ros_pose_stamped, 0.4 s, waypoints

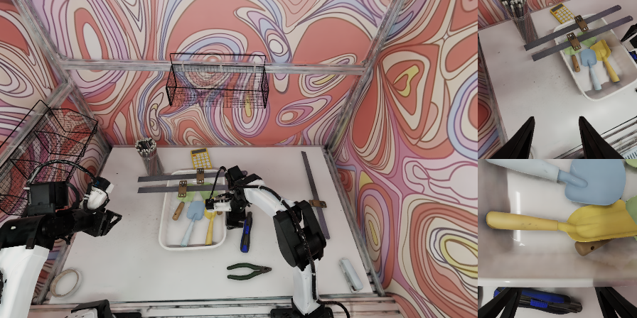R 341 -72 64, 0 32 -95, 100 2 0, 92. L 258 287 256, 56 -24 -79, -38 -92 1, 59. Camera -77 -74 910, 64 -4 -76, -3 -100 3
right_pose: {position: {x: 0.3407, y: -0.0722, z: 0.0636}, orientation: {x: -0.690, y: -0.706, z: -0.113, w: 0.113}}
right_gripper: {position: 0.0917}
left_pose: {position: {x: 0.2582, y: 0.2870, z: 0.2559}, orientation: {x: 0.929, y: -0.183, z: 0.313, w: 0.067}}
left_gripper: {position: 0.0593}

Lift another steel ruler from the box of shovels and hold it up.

right_pose: {position: {x: 0.3360, y: -0.0506, z: 0.0644}, orientation: {x: -0.704, y: -0.690, z: -0.119, w: 0.118}}
right_gripper: {position: 0.0926}
left_pose: {position: {x: 0.2582, y: 0.2869, z: 0.2559}, orientation: {x: 0.929, y: -0.183, z: 0.314, w: 0.067}}
left_gripper: {position: 0.0604}
